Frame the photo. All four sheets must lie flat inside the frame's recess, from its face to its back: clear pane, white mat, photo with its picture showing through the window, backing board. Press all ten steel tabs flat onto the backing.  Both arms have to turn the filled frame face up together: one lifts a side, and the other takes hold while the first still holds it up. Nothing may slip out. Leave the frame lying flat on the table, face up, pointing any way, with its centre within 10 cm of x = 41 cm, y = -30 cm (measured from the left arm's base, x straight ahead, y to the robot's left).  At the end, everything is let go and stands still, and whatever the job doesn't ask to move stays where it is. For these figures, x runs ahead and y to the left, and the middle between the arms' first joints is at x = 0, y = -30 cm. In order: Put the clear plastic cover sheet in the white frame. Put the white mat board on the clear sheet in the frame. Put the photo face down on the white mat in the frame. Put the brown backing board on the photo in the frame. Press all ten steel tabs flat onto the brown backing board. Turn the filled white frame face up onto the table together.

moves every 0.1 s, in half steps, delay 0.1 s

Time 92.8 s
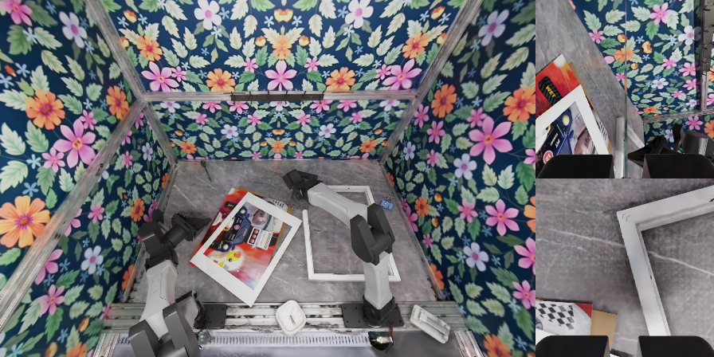C552 R534708374508588547596505474000 L446681347552518584534406499001

R645408528509484496500 L620508513488502491499
R645408520511482494500 L618516512485498493499
R645410510511482494500 L614524513485494493499
R647410502513482495500 L611528517485494495499
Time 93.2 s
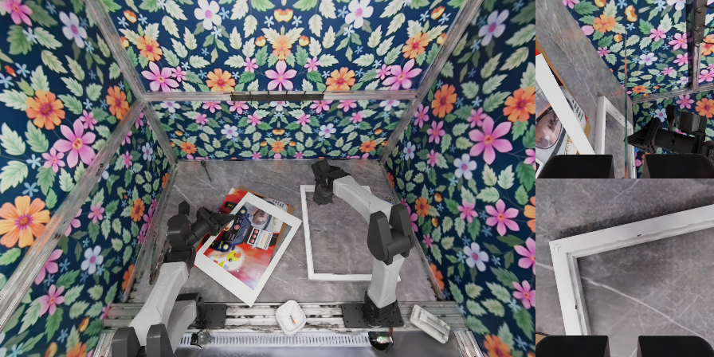C552 R558704377507591541598503478000 L469677349561517578532405495001

R646412494514482493500 L609530518484494497499
R648414486516480493500 L610524521486494499499
R644416477516480491500 L613508526492494498499
R643416469519478490500 L615496526496496497499
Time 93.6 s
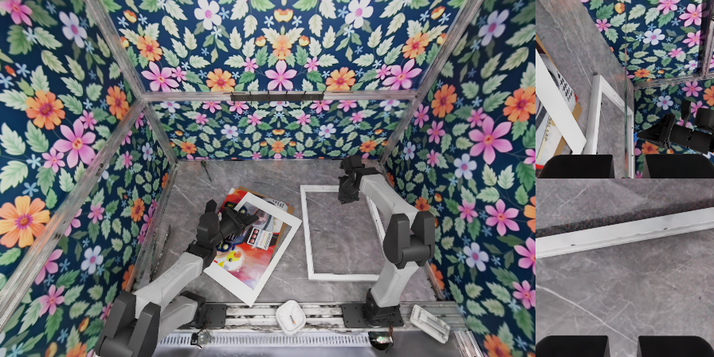C552 R581699375504592539599503483000 L490682350564521574532405500001

R641418460519478488500 L616500524496498499499
R640420454521478488500 L616504520494500499499
R637428443519478486500 L619504517496500499499
R634434436519478486500 L620500515496502499499
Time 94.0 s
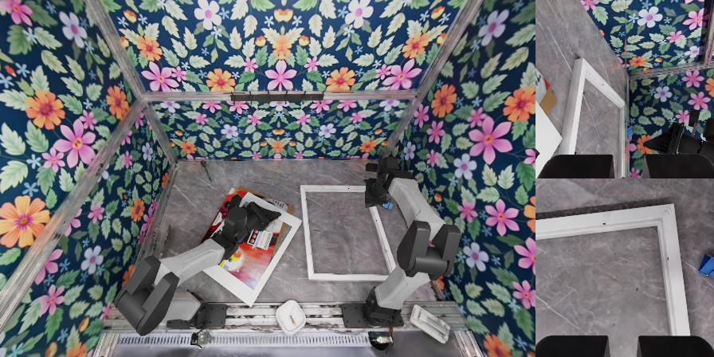C552 R604694367501592539599504489000 L512682353567522571532405499001

R598456453513480486500 L622500513496504499499
R565476473508482489500 L622502513496506499499
R531478490508486489500 L617528506
R517476497508490489500 L613552499
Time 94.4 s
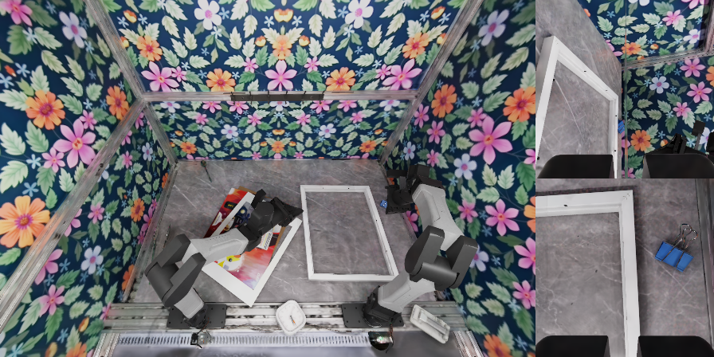C552 R618693359497592540600505496000 L533681356570521568531405498001

R516474499509496488500 L585560493
R518474500509500488500 L558552494
R518474500509502488500 L527526497
R520472500509504488500 L514504501
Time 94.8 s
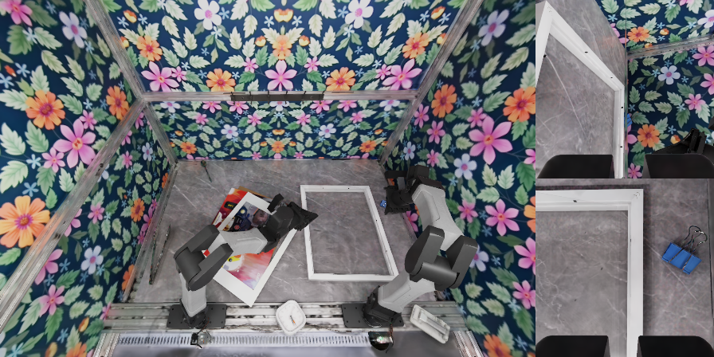C552 R618693359495592540600505500000 L546691356570524567533406500001

R518472502509504488500 L509498496
R518472502509504488500 L509500494
R514476501506502491500 L508504489
R510486500503502495500 L508504489
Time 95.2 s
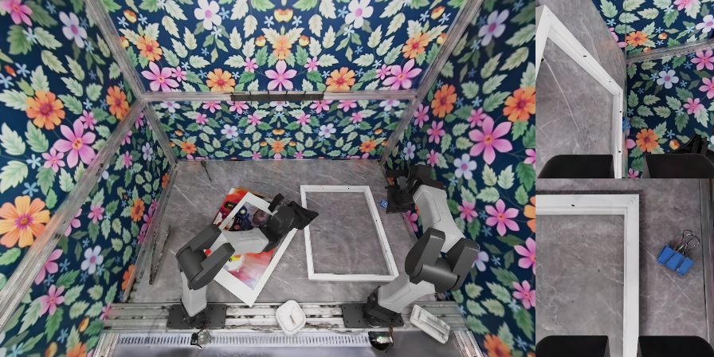C552 R619691359498591542600502500000 L546690357569523569532405499001

R506494501 L508506489
R502496502 L506506493
R502496502 L502504498
R499496504
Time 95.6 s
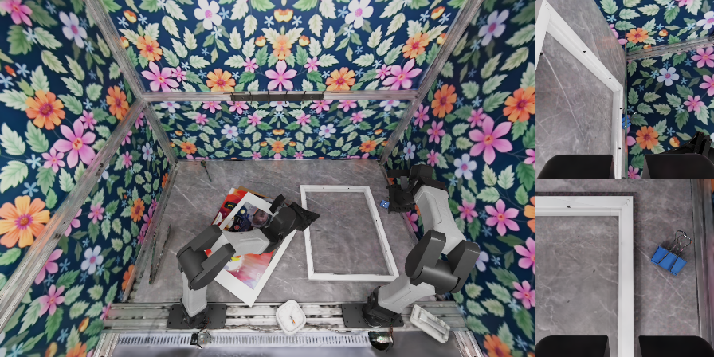C552 R620690359500591542600501499000 L547691356570523568532405500001

R499496504
R499496504
R499496504
R499496504
R499496504
R499496504
R502496502
R502496502 L492512500
R502496502 L484524501502498498499
L482538500
L481560494497498505499
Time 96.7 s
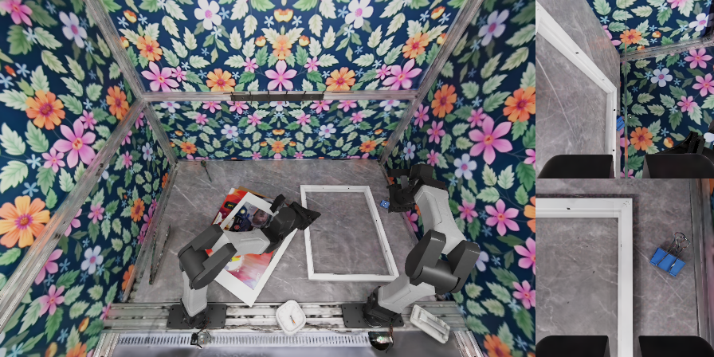C552 R620690359500590543600500499000 L548688356571518568528404497001

L481568492492500511499
L481556492492500511499
L481536492494500507499
L483526492497498505499
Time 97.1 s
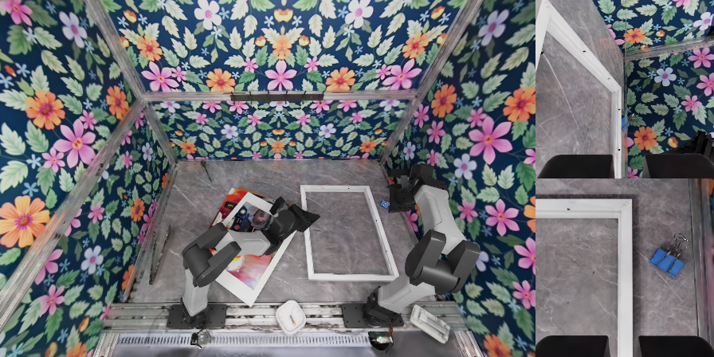C552 R620690359500590543600500499000 L548693356570520568529404498001

L483528494497498505499
L483528494497500505499
L485522495
L490510498
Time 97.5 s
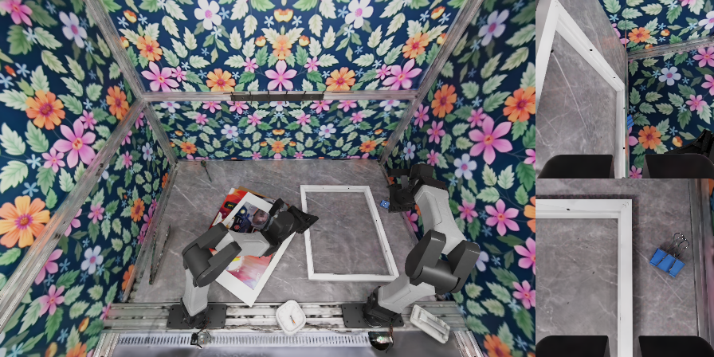C552 R620690359500590543600500499000 L546696355570522568531405499001

L494502501
L497496504
L497496504
L498496502
